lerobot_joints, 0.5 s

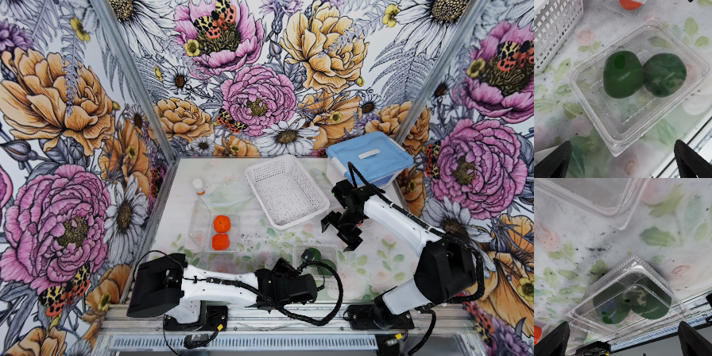R joints 22 90 69 -71 -14 69, 226 -173 122, -12 20 -97, -75 -66 -4, 92. L joints -84 84 46 -18 -29 -34, 114 -34 104, 53 -43 -73, -65 -76 -3, 91. Camera -120 74 891, 64 0 -77, 0 -100 0
{"right_j1.pos": 21.9, "right_j2.pos": 90.2, "right_j3.pos": 68.9, "right_j4.pos": -71.4, "right_j5.pos": -13.6, "right_j6.pos": 69.1, "right_grip.pos": 98, "left_j1.pos": -83.9, "left_j2.pos": 84.3, "left_j3.pos": 46.4, "left_j4.pos": -18.4, "left_j5.pos": -28.9, "left_j6.pos": -33.9, "left_grip.pos": 97}

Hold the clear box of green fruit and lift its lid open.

{"right_j1.pos": 22.8, "right_j2.pos": 89.9, "right_j3.pos": 65.3, "right_j4.pos": -70.9, "right_j5.pos": -13.7, "right_j6.pos": 70.4, "right_grip.pos": 99, "left_j1.pos": -84.2, "left_j2.pos": 85.2, "left_j3.pos": 44.3, "left_j4.pos": -14.5, "left_j5.pos": -28.7, "left_j6.pos": -33.8, "left_grip.pos": 98}
